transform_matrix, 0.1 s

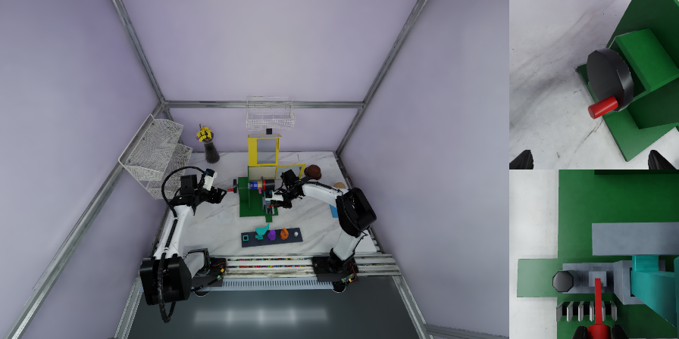R 288 -49 63, -2 51 -86, 100 3 0, 14. L 305 246 188, 60 -48 -64, -42 -87 25, 76. Camera -126 80 892, 62 -2 -78, -2 -100 1
right matrix: -0.028 0.999 -0.017 0.288 0.861 0.032 0.507 -0.049 0.507 0.000 -0.862 0.063; gripper: 0.014
left matrix: 0.675 -0.424 0.603 0.305 -0.118 -0.869 -0.480 0.246 0.728 0.253 -0.637 0.188; gripper: 0.076

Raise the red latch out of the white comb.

right matrix: -0.028 0.999 -0.018 0.287 0.875 0.034 0.483 -0.050 0.484 -0.002 -0.875 0.064; gripper: 0.028
left matrix: 0.575 -0.496 0.651 0.305 -0.273 -0.866 -0.419 0.251 0.771 0.063 -0.633 0.195; gripper: 0.080
